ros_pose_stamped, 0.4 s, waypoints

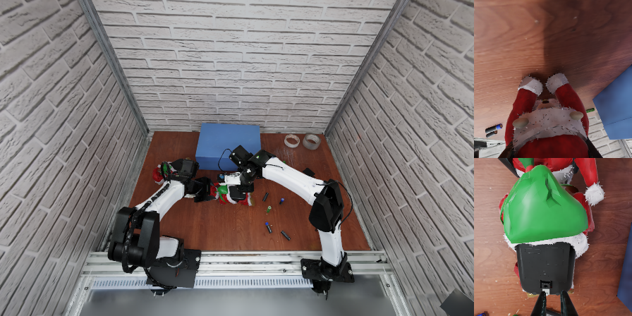R 282 68 134, 10 24 -97, 99 10 13, 14. L 265 187 91, 29 -54 -79, 96 14 25, 48. Camera -135 83 886, 61 1 -79, 7 -100 4
right_pose: {position: {x: 0.2816, y: 0.0677, z: 0.1337}, orientation: {x: -0.657, y: -0.742, z: -0.125, w: 0.043}}
right_gripper: {position: 0.0143}
left_pose: {position: {x: 0.2655, y: 0.1873, z: 0.0912}, orientation: {x: 0.646, y: 0.691, z: -0.106, w: 0.307}}
left_gripper: {position: 0.0477}

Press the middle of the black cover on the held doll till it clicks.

right_pose: {position: {x: 0.2805, y: 0.0644, z: 0.1323}, orientation: {x: -0.664, y: -0.737, z: -0.117, w: 0.041}}
right_gripper: {position: 0.0141}
left_pose: {position: {x: 0.2655, y: 0.1874, z: 0.0911}, orientation: {x: 0.646, y: 0.691, z: -0.106, w: 0.307}}
left_gripper: {position: 0.0365}
